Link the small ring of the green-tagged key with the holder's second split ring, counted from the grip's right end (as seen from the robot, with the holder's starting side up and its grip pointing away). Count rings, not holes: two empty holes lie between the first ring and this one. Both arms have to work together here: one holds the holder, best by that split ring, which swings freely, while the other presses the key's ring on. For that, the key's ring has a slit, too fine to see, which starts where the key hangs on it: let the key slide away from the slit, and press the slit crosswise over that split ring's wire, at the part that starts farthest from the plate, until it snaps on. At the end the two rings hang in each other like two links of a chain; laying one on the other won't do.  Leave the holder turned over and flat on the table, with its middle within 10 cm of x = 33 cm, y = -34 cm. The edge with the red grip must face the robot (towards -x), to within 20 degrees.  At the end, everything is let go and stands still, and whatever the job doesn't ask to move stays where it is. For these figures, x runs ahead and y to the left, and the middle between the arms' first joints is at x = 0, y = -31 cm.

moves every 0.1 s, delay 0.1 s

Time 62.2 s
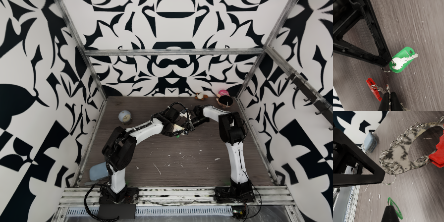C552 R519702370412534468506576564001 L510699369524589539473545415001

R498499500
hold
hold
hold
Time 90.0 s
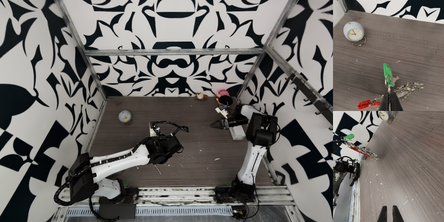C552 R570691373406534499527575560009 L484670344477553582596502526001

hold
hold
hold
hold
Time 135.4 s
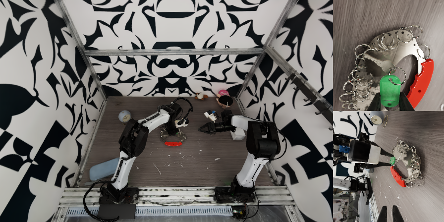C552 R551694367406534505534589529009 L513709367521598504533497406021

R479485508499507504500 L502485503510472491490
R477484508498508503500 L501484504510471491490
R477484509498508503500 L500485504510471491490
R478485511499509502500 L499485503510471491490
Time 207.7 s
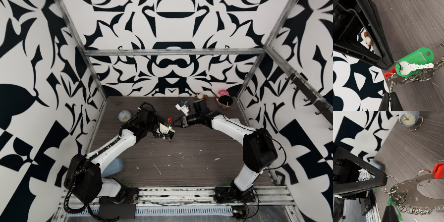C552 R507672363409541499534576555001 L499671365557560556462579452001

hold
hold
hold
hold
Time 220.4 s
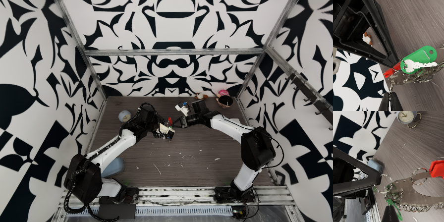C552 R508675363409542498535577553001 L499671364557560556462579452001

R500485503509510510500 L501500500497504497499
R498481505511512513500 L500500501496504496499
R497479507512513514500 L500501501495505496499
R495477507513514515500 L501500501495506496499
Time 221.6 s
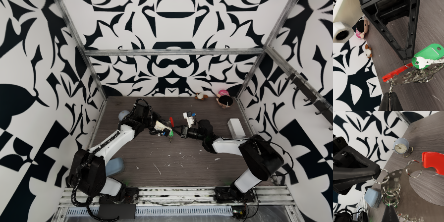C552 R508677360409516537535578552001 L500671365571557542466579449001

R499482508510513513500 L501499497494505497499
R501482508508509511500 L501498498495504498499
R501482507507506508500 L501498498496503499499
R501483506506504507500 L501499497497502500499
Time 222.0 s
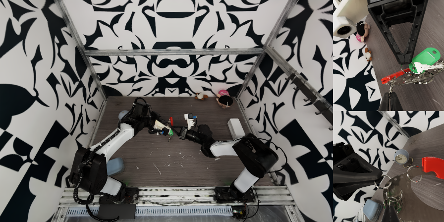C552 R508676361412507546534577553001 L500671365573556538467579448001

R500485504505503505500 L500499497497502500499
R500488503504502504500 L500500498497502500499
R500490501504501503500 L500501497497502500499
R499492501503500503500 L499503497497501500499
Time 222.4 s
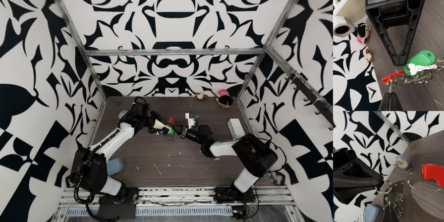C552 R508674363413504549534577554001 L500670365575556537467579448001

R499494500502500502500 L498505498
R499495500 L498504499
R500495500 L499504500
R500495500 L499503500
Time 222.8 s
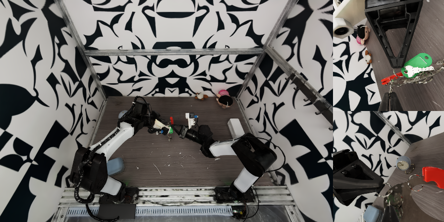C552 R508674363413502549533577555001 L500670365575556535467578448001

R500495500 L499503500
R500495500 L499503500
R500495500 L499503500
R500495500 L499503500
R500495500 L499503500
R500495500 L499503500
R500495500 L499503500
R500495500 L499503500
R500495500 L499503499
R500496500 L499503499
R500496500 L499503500
R500496500 L499503499
R500496500 L499502500
R500496500 L499502500
R500496500 L499503499
R500496500 L499502499
R500496500 L499502499
R500496500 L499502500
R502497499 L499502499
R504497497 L499502499
R506497496 L499502500
R508498494 L499502500
R506497495 L499503500
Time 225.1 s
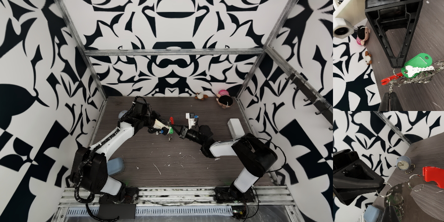C552 R508673362413502549533577555001 L500670364576555534467578447001

R504495496 L498503502
R503494497 L497502503501498502499
R503493497 L497502503501498502499
R503492497 L497502503501498502499
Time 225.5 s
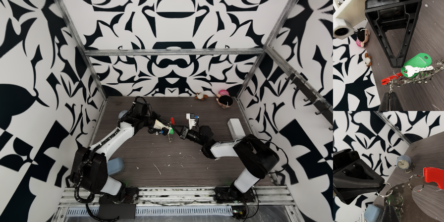C552 R509673361413503549533577554001 L501670363577555533466578447001

R503490497 L497502504501498502499
R503490497 L497502504500498502499
R502491498503499502500 L496502504501498502499
R502491498503499502500 L496502504501497502499
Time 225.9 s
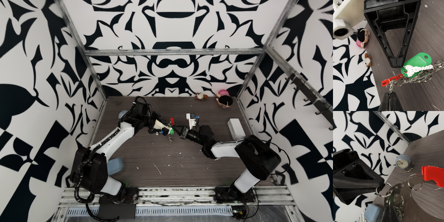C552 R509673361413504549534578553001 L501670363577555533466578447001

R502491498503499502500 L496502504501497502499
R502490498503499502500 L496502504501497502499
R502491498503499502500 L496502504501497502499
R502491499503500502500 L496502504501497502499
R502491499503500502500 L495503504500497502499
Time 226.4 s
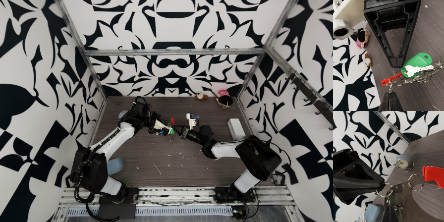C552 R509673361413504549534578553001 L501670363577555532466578447001

R501492499503500502500 L495503504500497502499
R501492500503499502500 L494503505500497502499
R500492500503499502500 L494503505501497503499
R500493500503499502500 L494503505501497503499
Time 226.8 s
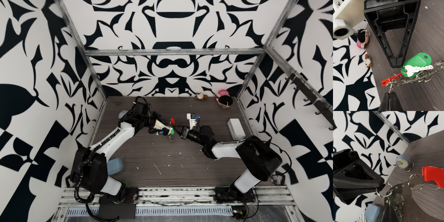C552 R510673361413504550534578553001 L502670363577555532466578447001

R499493499503499502500 L494503505500497503499
R499493499503499502500 L494503505500497503499
R499494499 L493504505500497503499
R499495499 L493506504500497503499
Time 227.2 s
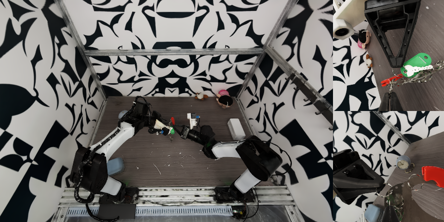C552 R510672361413503549533577554001 L502669363578554532467579448001

R499496500 L493506504500497503499
R499496500 L493506504500496503499
R499496500 L493507504500496503499
R499496500 L492507504500496504499
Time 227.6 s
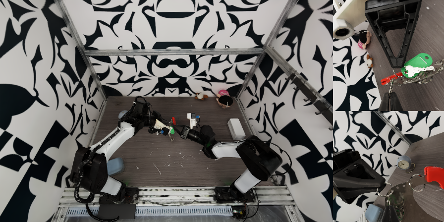C552 R510672361413503549533577554001 L502669363578554532467579448001

R499497500 L492507504500496504499
R499497500 L492507504499496504499
R499497500 L492507504499496504499
R499500501 L492507504499496504499
R498503501 L492507504499496504499
R498507501 L492507504499496504499
R497510502 L492507504499496504499
R498511501 L492508503499496504499
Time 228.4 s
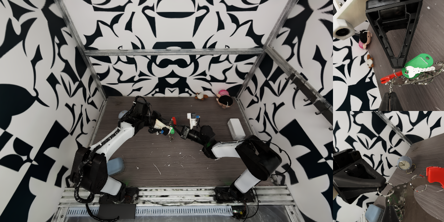C552 R510672361413501549532577555001 L502669364578554533467579449001

R500511500 L493507503499497504499
R502512499 L493507502499497503499
R502513499 L493507502499497503499
R503513498 L493507503499497503499
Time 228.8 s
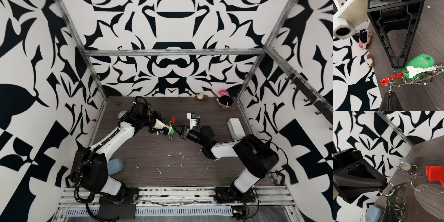C552 R510672361413499549531576557001 L502669364578554533467579449001

R504514498 L492508503499496504499
R506514497497501498500 L492508504499496504499
R507515497497501498500 L491508504499496504499
R506514498497501498500 L490508505499496504499
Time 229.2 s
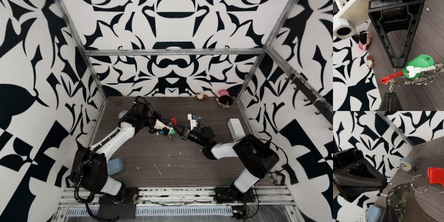C552 R510672360413498549531576557001 L503669363578554532467579448001

R504512498497501498500 L491507506500496504499
R503512500497501498500 L492506505500496503499
R502533503489502492500 L505493499502502497499
R500551506483502488500 L510485497504505495499
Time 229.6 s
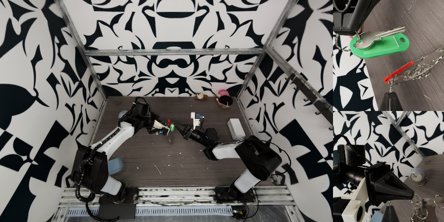C552 R511661358413483546522570568001 L497675365570562536465574443001

R499558508480502486500 L511484497504505494499
R499558508480502486500 L510484498504505494499
R499556507481502487500 L509485498504505495499
R499552506482502488500 L507486499504504495499
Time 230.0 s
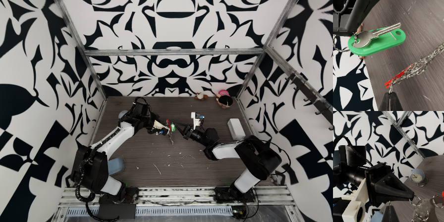C552 R512663358413485546523571567001 L498674365571561536465574443001

R500542504485502490500 L506488500503503496499
R499530504489501492500 L504490500503501498499
R499522502491501494500 L502492501
R499517501493500495500 L501493501
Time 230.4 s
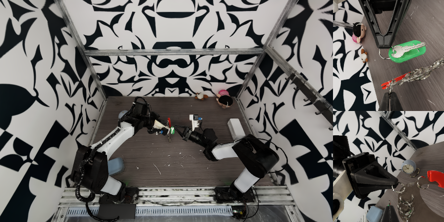C552 R512671359413494548529575560001 L499673365574558535466576445001

R499513501495500496500 L500494501
R499508500497499498500 L500495501
R499503500 L500496501
L500498502
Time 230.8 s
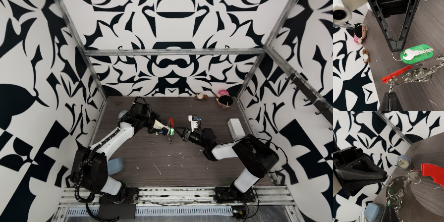C552 R512675359413501549532577556001 L499672365574557535466577446001

R499498499 L499499502
R500497499 L499501502
R500497499 L499501501
R500497499 L499502501
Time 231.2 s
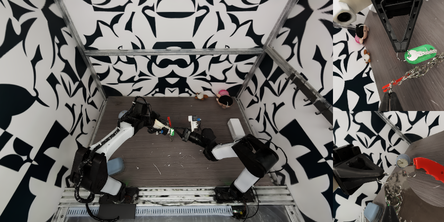C552 R512675359413501549532577555001 L500671365574557535466577447001

R500497500 L499501501
R499497499 L499502501
R499497500 L499502501
R499497499
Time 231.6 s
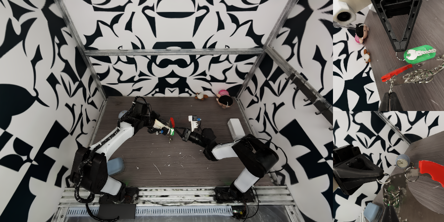C552 R512675360413501549532577555001 L499671365574557536466577447001

R499497500
R499497500
R499497500
R500498500
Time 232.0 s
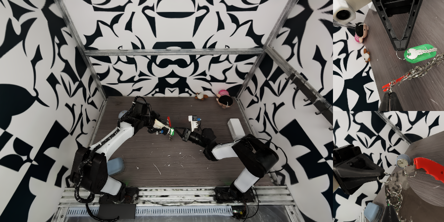C552 R512675359413501549532577556001 L499671365574557536466577446001

hold
hold
hold
hold
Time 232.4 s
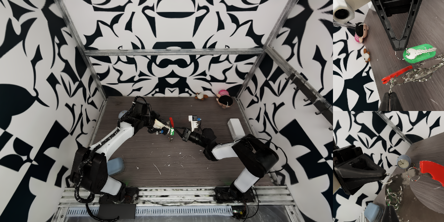C552 R512675359413500549531577556001 L499671365574557536466577446001

hold
hold
hold
hold
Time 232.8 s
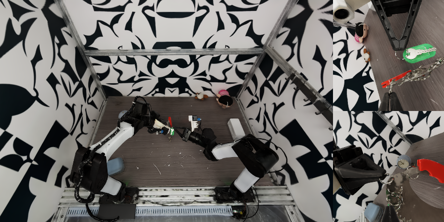C552 R512675359413500549531576556001 L499671365574557536466577446001

hold
hold
hold
hold
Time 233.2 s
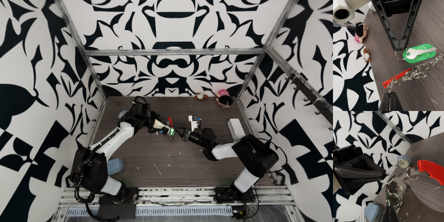C552 R512675359413500549531577556001 L499671365574557536466577446001

hold
hold
hold
hold
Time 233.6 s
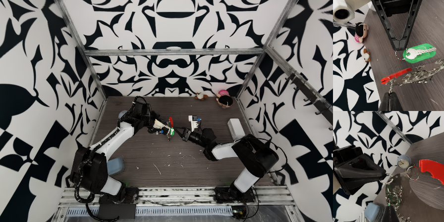C552 R512675359413500549531577556001 L499671365574557536466577446001

hold
hold
hold
hold
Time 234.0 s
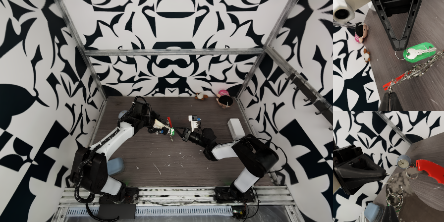C552 R512675359413500549531577556001 L499671365574557536466577446001

hold
hold
hold
hold
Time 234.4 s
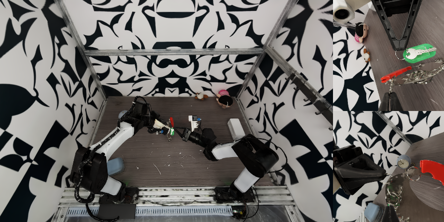C552 R512675359413500549531577556001 L499671365574557536466577446001

hold
hold
hold
hold
